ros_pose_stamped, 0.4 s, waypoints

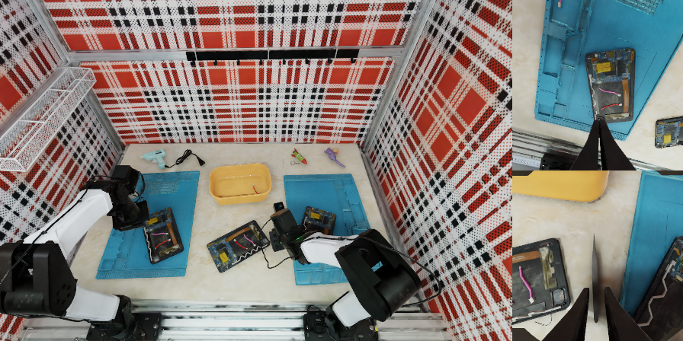R 287 -153 26, 57 16 -81, 27 -96 0, 20. L 276 309 118, 15 6 -99, 34 -94 0, 0. Camera -135 -86 873, 65 2 -76, 1 -100 -2
right_pose: {position: {x: 0.2870, y: -0.1526, z: 0.0259}, orientation: {x: -0.941, y: -0.130, z: -0.308, w: 0.042}}
right_gripper: {position: 0.0204}
left_pose: {position: {x: 0.2760, y: 0.3095, z: 0.1176}, orientation: {x: -0.981, y: -0.174, z: -0.081, w: 0.016}}
left_gripper: {position: 0.0000}

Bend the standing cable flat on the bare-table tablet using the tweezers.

right_pose: {position: {x: 0.2991, y: -0.1444, z: 0.0114}, orientation: {x: -0.946, y: -0.144, z: -0.288, w: 0.044}}
right_gripper: {position: 0.0218}
left_pose: {position: {x: 0.2757, y: 0.3097, z: 0.1173}, orientation: {x: -0.981, y: -0.173, z: -0.081, w: 0.017}}
